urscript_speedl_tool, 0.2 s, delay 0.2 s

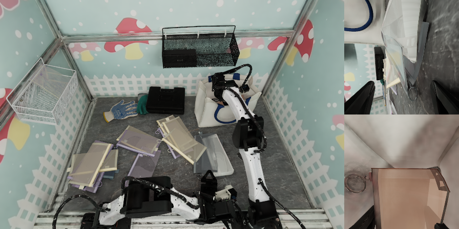R 333 757 731, 59 71 39, 28 28 -92, 65. L 160 841 317, 20 35 91, 7 93 -37, 75. Camera 886, -1 77 64, 100 1 0

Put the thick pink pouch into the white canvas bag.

speedl(in_tool([0.002, -0.001, -0.005, 0.01, -0.02, -0.02]), a=5) # right
rq_move(33) # right
speedl(in_tool([0.002, 0.002, -0.001, 0.02, 0.00, -0.02]), a=5) # left
rq_move(47) # left
